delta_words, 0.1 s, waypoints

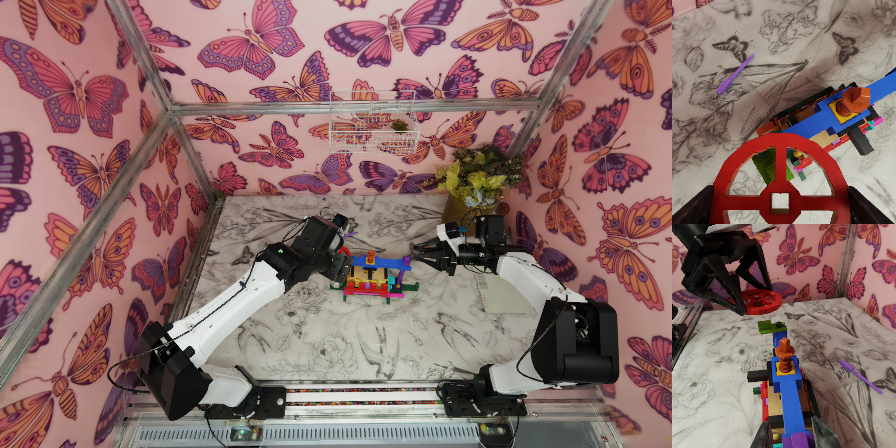R 212 658 434, -97 16 17, 17 0 99, 23. L -13 658 421, 35 75 56, 84 1 -54, 82. Camera 885, -1 78 63, 100 2 0

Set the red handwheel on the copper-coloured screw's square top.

R right 0 tipaway 0 open 1 L right 35 up 25 away 15 tipaway 2 ccw 1 tipright 1 close 41
